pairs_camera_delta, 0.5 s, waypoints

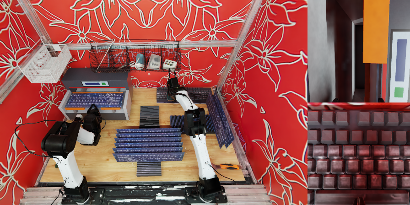R 147 -44 1125, 4 8 100, 100 -1 -4, 0. L -385 35 961, -31 -67 67, -1 -70 -71, 35. Camera 873, -2 -64 -76

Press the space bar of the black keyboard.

R: position x=+2 y=+4 z=+7 rotation rx=+0.2 ry=-0.1 rz=+0.3 | L: position x=+0 y=+15 z=-38 rotation rx=+5.4 ry=-0.2 rz=+0.1 grip=+2
